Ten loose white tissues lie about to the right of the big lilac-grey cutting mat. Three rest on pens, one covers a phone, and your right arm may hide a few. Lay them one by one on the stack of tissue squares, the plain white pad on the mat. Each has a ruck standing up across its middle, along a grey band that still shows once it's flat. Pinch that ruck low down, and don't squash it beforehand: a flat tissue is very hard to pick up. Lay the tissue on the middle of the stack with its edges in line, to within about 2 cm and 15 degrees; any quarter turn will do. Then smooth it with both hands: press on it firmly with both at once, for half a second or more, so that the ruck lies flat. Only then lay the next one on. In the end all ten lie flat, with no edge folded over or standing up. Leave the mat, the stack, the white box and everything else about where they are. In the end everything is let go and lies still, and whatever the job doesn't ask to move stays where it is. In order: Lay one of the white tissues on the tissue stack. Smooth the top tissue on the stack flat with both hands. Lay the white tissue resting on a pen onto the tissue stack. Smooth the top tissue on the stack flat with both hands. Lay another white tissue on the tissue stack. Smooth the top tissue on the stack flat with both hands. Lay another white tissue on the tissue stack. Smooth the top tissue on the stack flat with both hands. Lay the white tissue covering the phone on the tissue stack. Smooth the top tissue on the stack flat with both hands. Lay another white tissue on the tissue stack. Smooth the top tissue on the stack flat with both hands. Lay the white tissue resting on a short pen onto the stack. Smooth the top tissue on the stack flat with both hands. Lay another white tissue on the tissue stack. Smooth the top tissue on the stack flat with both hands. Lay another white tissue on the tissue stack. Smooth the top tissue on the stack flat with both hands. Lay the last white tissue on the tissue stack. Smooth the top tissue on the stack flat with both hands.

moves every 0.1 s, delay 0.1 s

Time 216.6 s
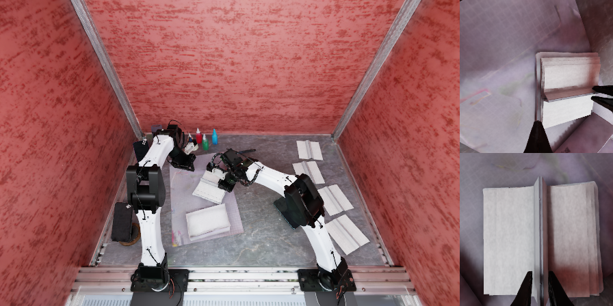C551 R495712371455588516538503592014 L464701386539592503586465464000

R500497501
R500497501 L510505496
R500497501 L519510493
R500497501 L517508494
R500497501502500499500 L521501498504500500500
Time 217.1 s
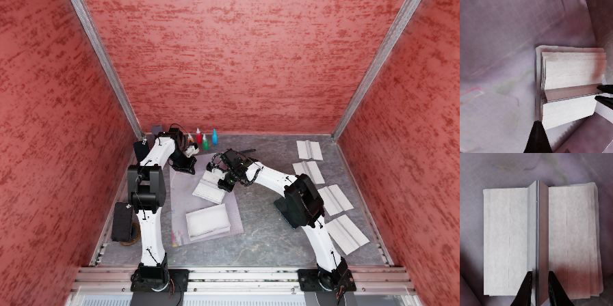C551 R495711371455588516538503592014 L465705383539592499586463466000

R500497501 L519495502506499500500
R500497501 L518495501506499500500
R500497501 L514490503507499500500
R501497501 L512488504507499499500
R500497501 L509488505507499499500
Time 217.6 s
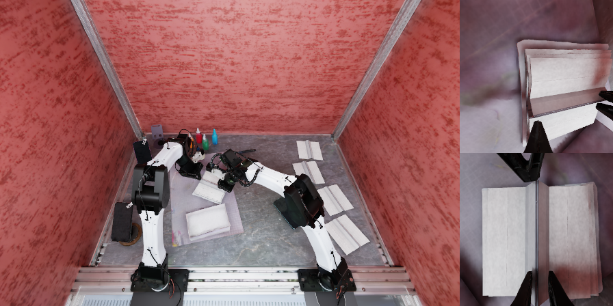C551 R495712372456588517538501592014 L472711380538592497586463466000

R500497501 L509489505507499499500
R500497501 L510490504506500500500
R500497501502500500500 L510490503506500500500
R500497501 L510490504506500499500
R500497500 L508489503506500499500
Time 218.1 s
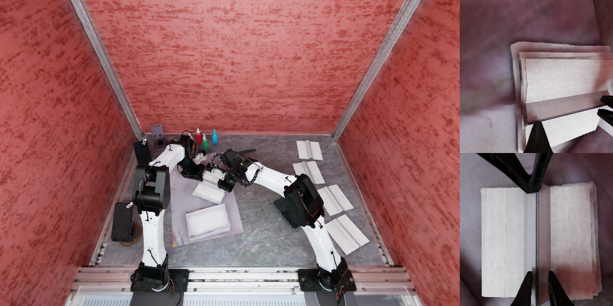C551 R495712372456588518539501592014 L474713380538592498587463466000

R500497500 L506487504506499499500
R499497499 L505485505506500499500
R499498499 L505484505506500499500
L505483505506500500500
L505483505505500500500
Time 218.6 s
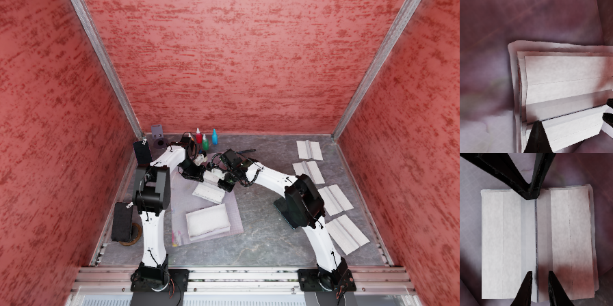C551 R495711372456588519539500592014 L474714380538592499587464466000

L504485504505500500500
L502490504503500500500
L500496503
hold
hold
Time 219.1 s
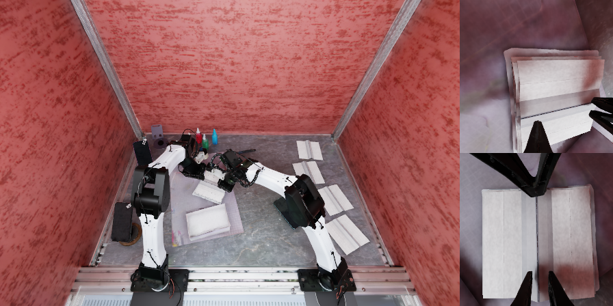C551 R495711372456588519538500592014 L475710381539592503587465464000

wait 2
R500501500500500500494 L500505502
R500503500500500500494 L500510502
R500506500 L500515502
R500509501 L500521500
R500510501 L500525497
R499510501 L499528494496500500500
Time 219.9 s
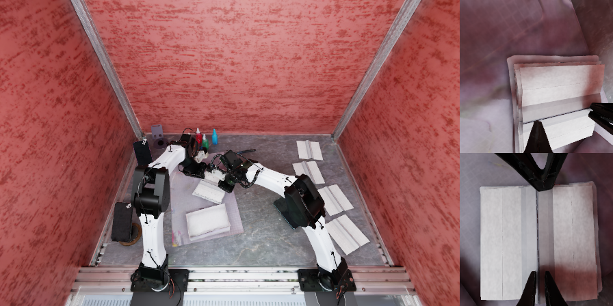C551 R495712371456588519538500592007 L476711382539592506587466463000

R499509501 L499525495496500500500
R500511500499500499500 L499524495496500500500
R501513499 L499524493495500501500
R502516498498501498500 L498525491494501501500
R503519498498501497500 L498526491494501501500
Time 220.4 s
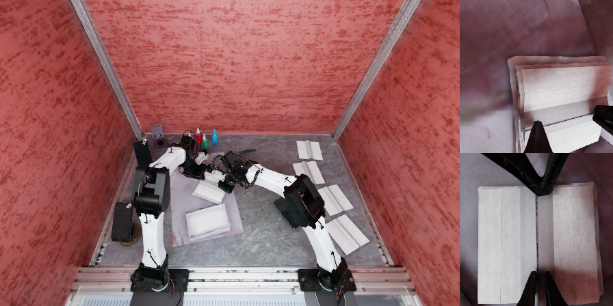C551 R495713372455587519538499592007 L476713383539592507586466463000

R504519498497501496500 L498526490494501501500
R504520497497500496500 L498525490494501501500
R504519497497500497500 L498522491494501501500
R503519497497500497500 L498521492495501501500
R503519497497500497500 L498520492495501501500
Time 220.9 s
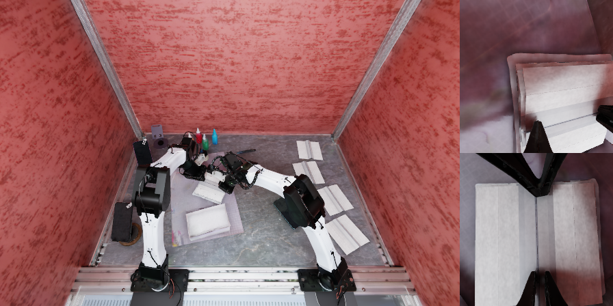C551 R495714372456587520538499592007 L475715382539592505587466464000

R502517498497500497500 L498519492495501501500
R502517498497500497500 L498519492495501501500
R502517498497500497500 L498517492495501501500
R502517498497500497500 L498516492496501501500
R502515498497500497500 L498516492496501501500
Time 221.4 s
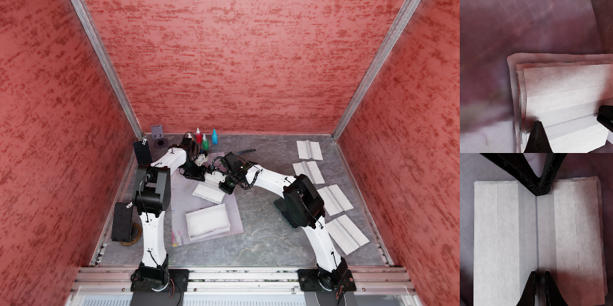C551 R495715371456588520538499592007 L475716382539592505587466463000

R502514498498500497500 L499515492496500501500
R503514497497500497500 L498515493496500501500
R504513496497500497500 L498515493496500501500
R505513496497500497500 L498515493496500501500
R505513496497500497500 L498515493496500501500
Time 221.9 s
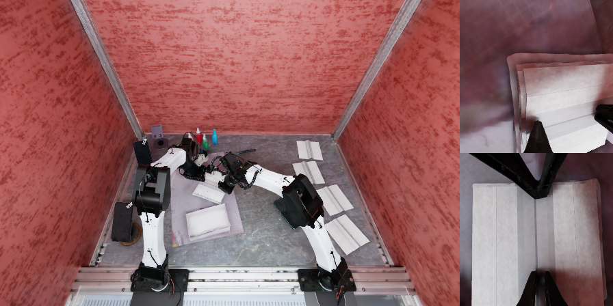C551 R495715372456588520538499592007 L475716382539592505586465463000

R505513496497501497500 L499515492495500502500
R505513496497501497500 L498515493496500502500
R505513496497501497500 L498515492496500502500
R505513496497501497500 L498515492496500502500
R503500498498501499500 L499503496497500501500
R501487500499501501500 L500491499498499501500
R501463500499504501500 L499470499
R502440500499508501500 L498449500
R511430502500513501509 L491446505
R519429503501517502509 L484452507
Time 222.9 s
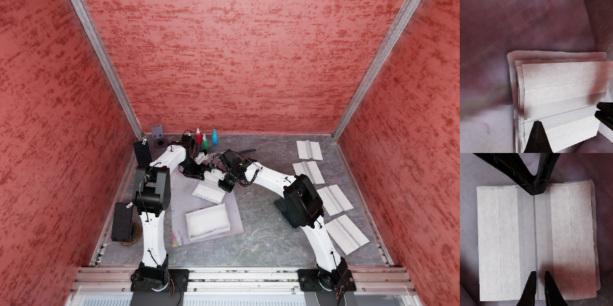C551 R495710372458589519541499591008 L475711382539592503587465464000

R528432500501519503505 L479465502
R537442504502518504505 L474477502
R544453507503518505505 L473485504
R553467509503517504500 L475490505
R542474510503514504500 L482490505
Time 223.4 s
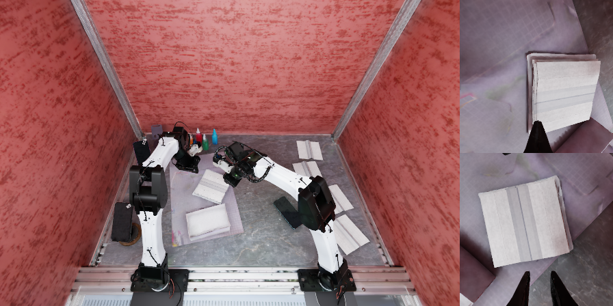C551 R506699372464590524556500583019 L468703385538592503587465465000

R537474511505513505506 L490488503
R535471512507513506506 L496485503502501499500
R541470512508514506500 L499485502503501498500
R534468514508512507500 L499485503503501498500
R534468515509512507505 L499485503503500498500
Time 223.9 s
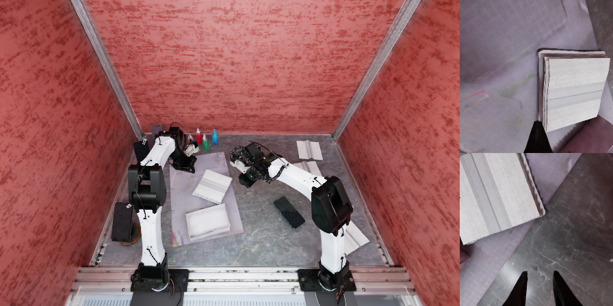C551 R523701373471592526568500574024 L464704386538593502587465465000

R535471514508512506505 L499485503
R542474512508514506500 L499486503
R535473512508512506500 L500488502
R535473512508512506506 L501491501
R536473513508512505506 L502492500
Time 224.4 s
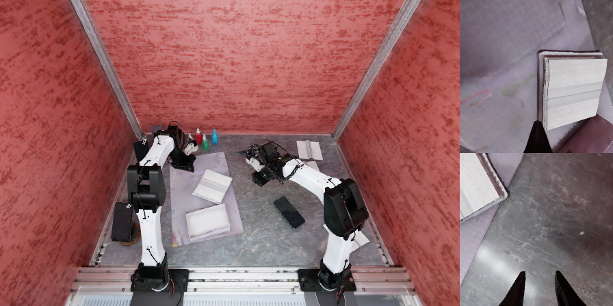C551 R538701375474591531577500564029 L464702386539592503587465464000

R542475513508513505500 L502493501
R535475511508512505500 L501493501
R535475511508512504506 L501493501
R536475511508512504506 L500494501
R543476512508513504500 L500495501
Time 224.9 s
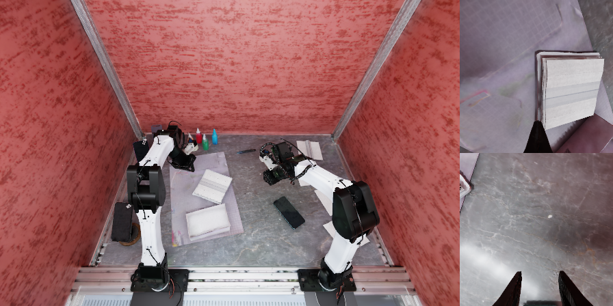C551 R552702378478591535584500554037 L464702386539592503586464464000

R537477511508511504500 L500498500
R536477510508511504505
R536478510509511503505
R543478510509512503500
R536477510509510503500
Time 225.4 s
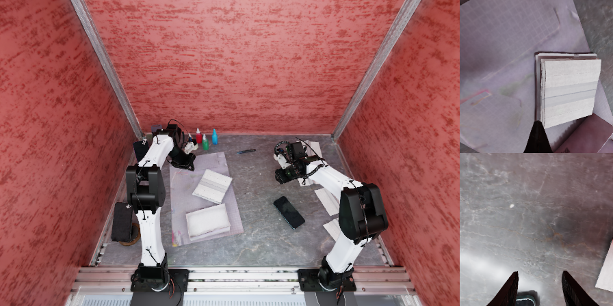C551 R567703380483591537591500541042 L464700387539592504586465464000

R536477510509510503506
R536478510509510503506
R543479510508511502500
R535478509508509502500
R533479509508508502505
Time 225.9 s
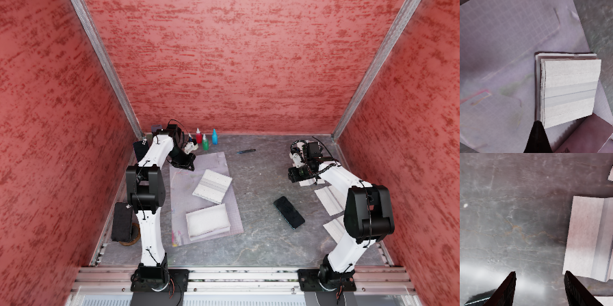C551 R584703382489591540596500526048 L464700387539592504586465464000

R535481509508508502505 L500502499
R541483510508509502500 L500502499
R536484509508508501500 L500502499
R527491508507505501500
R519496508506502501500
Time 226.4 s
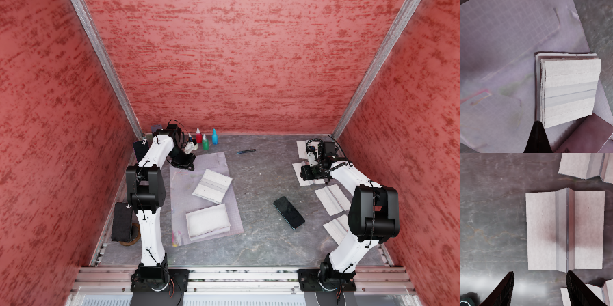C551 R598703384495590543599499514052 L464700387539592504586465464000

R518500507506502501500
R517500506505502501500
R514497506506501501500
R512493507506501501500
R510492507506501501500
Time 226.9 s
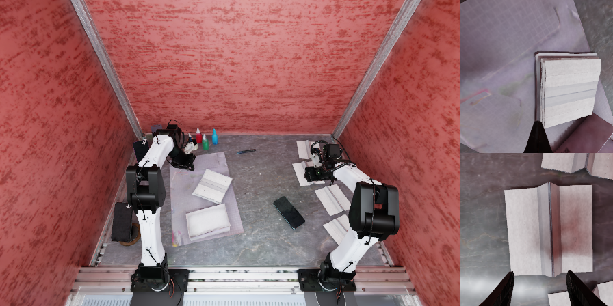C551 R604707385496590543599499512052 L464700386539592504586464464000

R510493506506501501500
R510493506506501501500
R510493505506501501500
R508492505505501501500
R505490505505501501500
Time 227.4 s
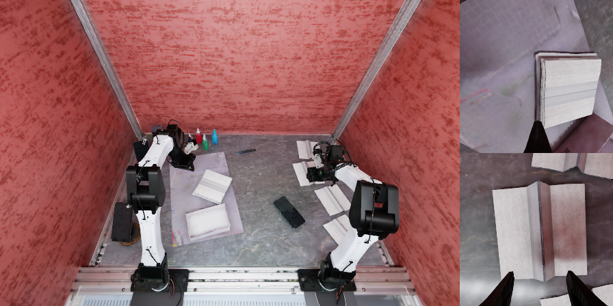C551 R607709385497590544599499510052 L464700386539592504586464464000

R503489505505500501500
R503488505506500501500
R503487505506500501500
R503487505506500501500
R503488503505501501500
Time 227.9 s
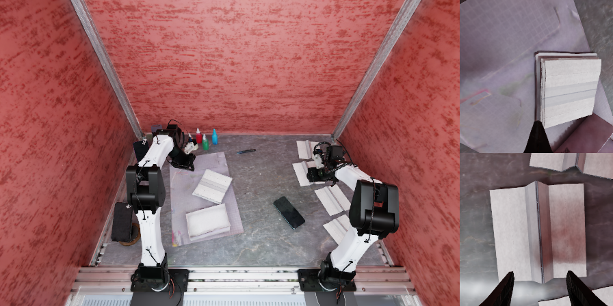C551 R608709386496590544599499510052 L464700386539592504586464464000

R501489503504500501500
R500489502503500501500
R500489502503500500500
R500492502
R501496501
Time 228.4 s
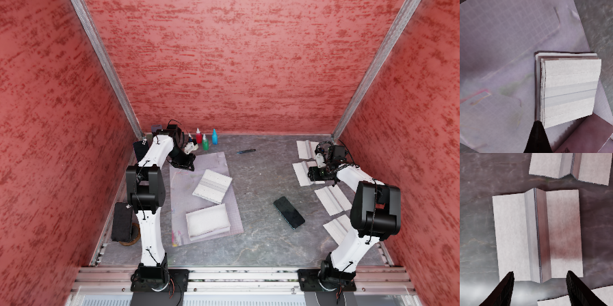C551 R608707386495588547599500510052 L464700386539592504586464464000

hold
hold
hold
R500510500503498500500
R500518500505496501500
R499523499507494501500
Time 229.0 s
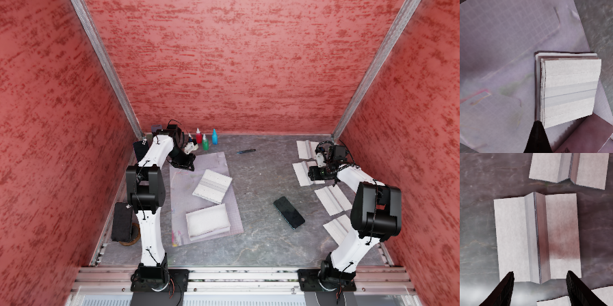C551 R608707386495587549599500511052 L464700386539592504586464464000

R499518502507494501500
R498513507507495500500
R498510509505496500500
R498513507503497500500
R498517504
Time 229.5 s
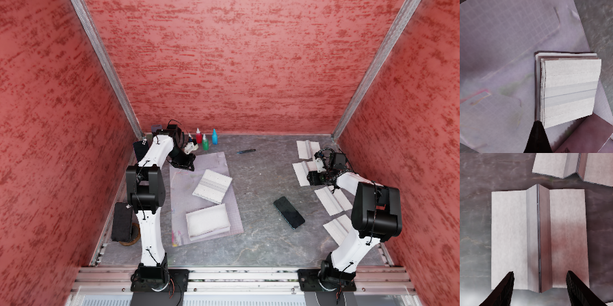C551 R609712386492583555599499515052 L464700386539592504586464464000

R498521501
R498522500
R498520499
R498517499
R498514498
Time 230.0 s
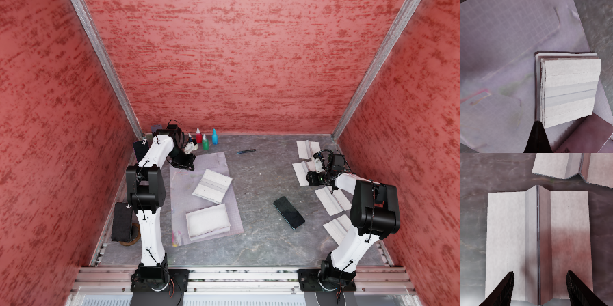C551 R609715387492582556599499516052 L464700386539592504586464464000

R498513498
R498513497497499501500
R497513497497499501500
R498512497497500501500
R498507498
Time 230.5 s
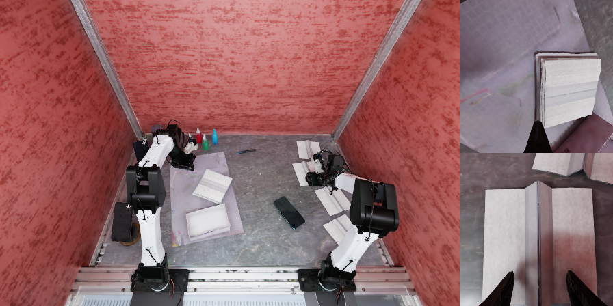C551 R608717387491583555599499516052 L464700386539592504586464464000

R499502499
R499500500
hold
R499501500500500500460
R499501500500500500460
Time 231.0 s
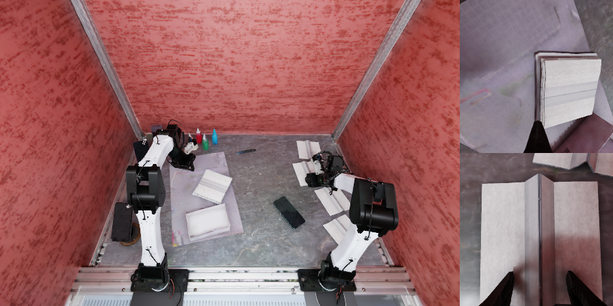C551 R608718387491583554599500516043 L464700386539592504586464464000

R499501500500500500466
R500504496497500500487
R500504496
R500504496
R500504496
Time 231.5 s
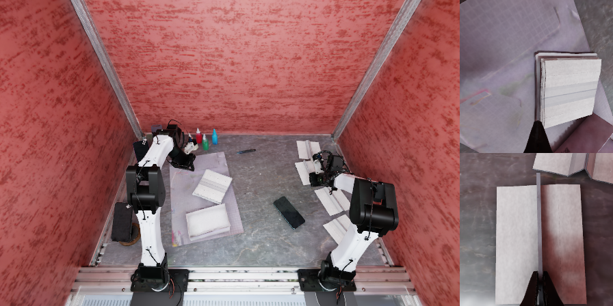C551 R608717388491582556599499517002 L464700386539592504586464464000

R500503496
R500486496
R500469496
R500449496498498500498
R500432498501496499498
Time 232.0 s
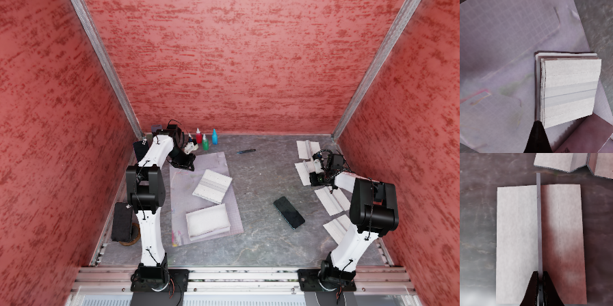C551 R608716386490585552599501517002 L464700386539592504586464464000

R498414503505490498498
R496407502505485499498
R483424497504482500498
R470445491502482500498
R458462485500482501498
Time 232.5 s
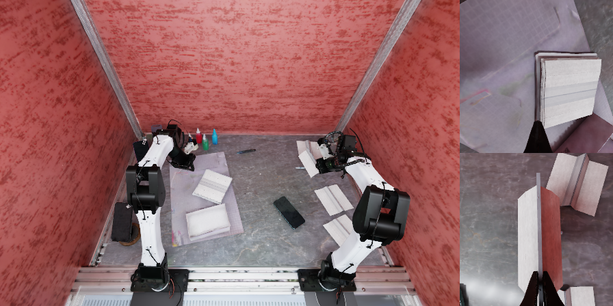C551 R607691388486585550596500528002 L464700386539592504586464464000

R466471490501486501498
R464471495505488501498
R463471498507489500498
R456472498508489500498
R463474500508491500498
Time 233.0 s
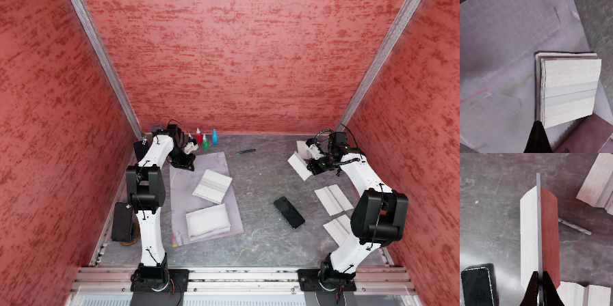C551 R593688382477588541590503544003 L464700386539592504586464464000

R466476500508492500498
R466478500507492500498
R460479499507492501498
R466478500507493501498
R466478501507494501498
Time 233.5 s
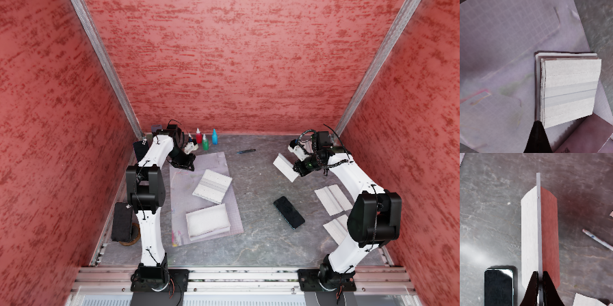C551 R576687380472589537582503557003 L464700386539592504586464464000

R465478501507494501498
R460477502507493501498
R466477504508494502498
R466478505507494502498
R465482505506494502498
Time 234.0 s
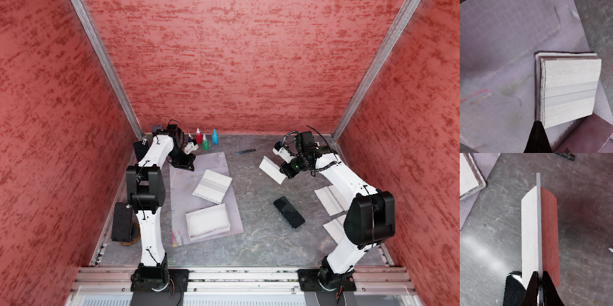C551 R562686377468589533575503566003 L464700386539592504586464464000

R458482505506493502498
R464484504506494502498
R465485504505494502498
R464485504505494502498
R457484505505493502498
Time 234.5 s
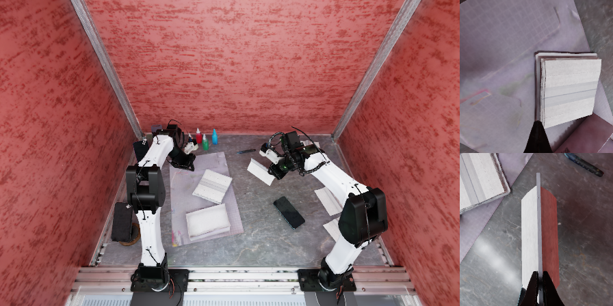C551 R548686375464589529568503574003 L464700386539592504586464464000

R464485503505494502498
R463485503505494502498
R463485503504494503498
R456484504504493503498
R463485502504494503498
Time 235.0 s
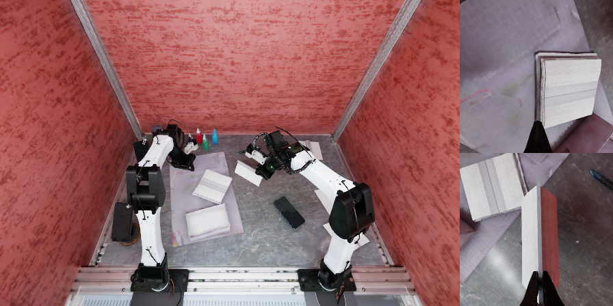C551 R534685373462589525559503581003 L464700386539592504586464464000

R463485501504494503498
R462486500504494503498
R455485502504492503498
R463486501504494503498
R463488501503494503498
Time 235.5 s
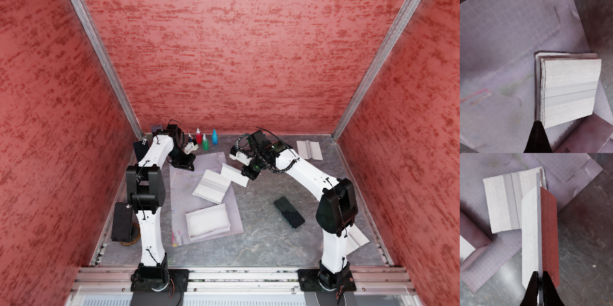C551 R518685371459589520549503587003 L464700386539592504586464464000

R463489501503493503498
R457489503503493504498
R463490500503493504498
R469494500503495503498
R476496503503497503498
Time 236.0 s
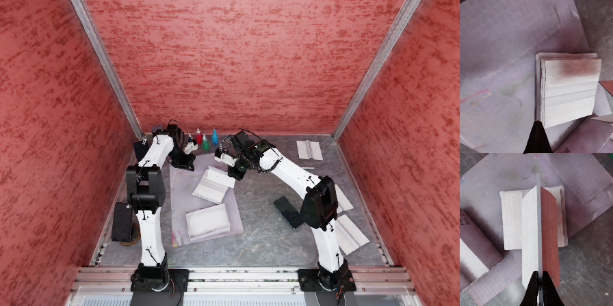C551 R505687370458589516541503591003 L464700386539592504586464464000

R477496507503498504498
R479496508504499504498
R481494507504499504498
R483491507504500505498
R483489508505500505498
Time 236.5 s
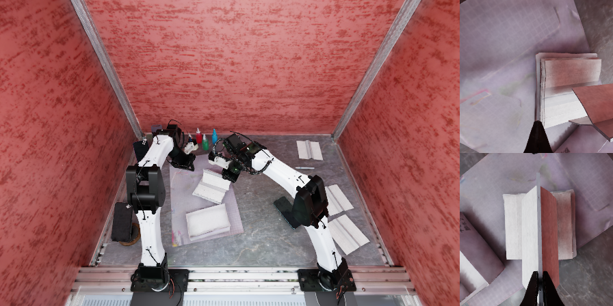C551 R499692370459590513539504592003 L464700386539592504586464464000

R484489508505500505498
R483489508505500505498
R483490508505500505498
R485488508505500505498
R488486508505501505498
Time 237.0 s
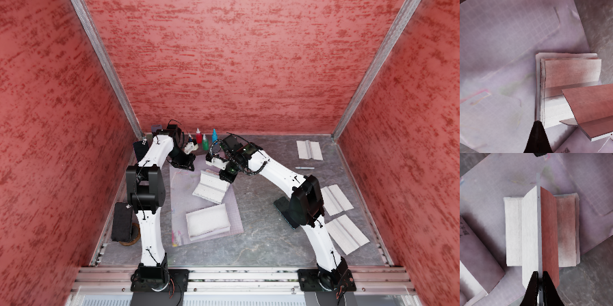C551 R497694371459590512538505593003 L464700386539592504586464464000

R489484508505501505498
R490483508505501505498
R490484508505501505498
R491485507505500505498
R492487506504500504498
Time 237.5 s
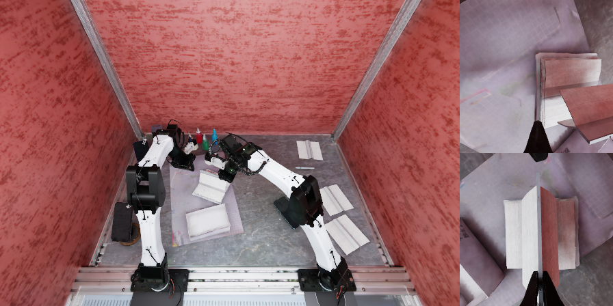C551 R496693371458590513538504592003 L464700386539592504586464464000

R493489505504500504498
R495491504503500503498
R497496502
R500497501
R500497500
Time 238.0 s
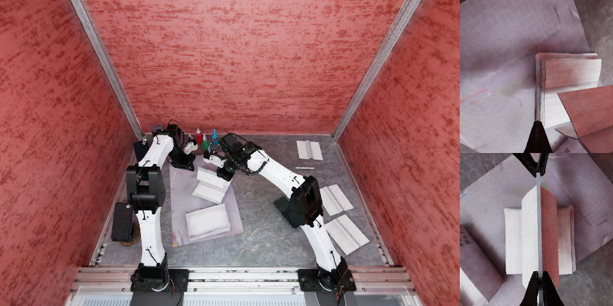C551 R494691373455588516538502593003 L464700386539592504586464464000

R500498500
R500498500
R501498500
R501498500
R501498500
R501498500
hold
R500498500
R500511500
R500525500
R501524499
R501525499
R498518502
